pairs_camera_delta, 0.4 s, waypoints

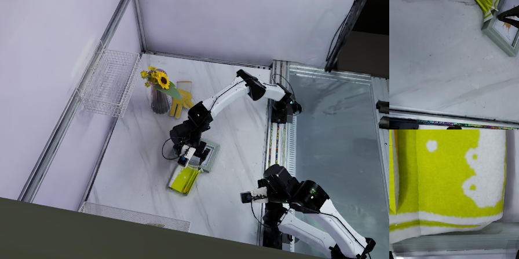R -19 122 1383, -13 73 67, -92 -34 20, 93. L 219 222 1138, -43 14 89, -13 -99 10, 0. Camera 1264, 0 -55 -84

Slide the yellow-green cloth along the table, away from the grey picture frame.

R: position x=-8 y=+33 z=+3 rotation rx=-2.6 ry=+0.9 rz=+0.4 grip=+1 | L: position x=+0 y=+0 z=+0 rotation rx=+0.0 ry=+0.0 rz=+0.0
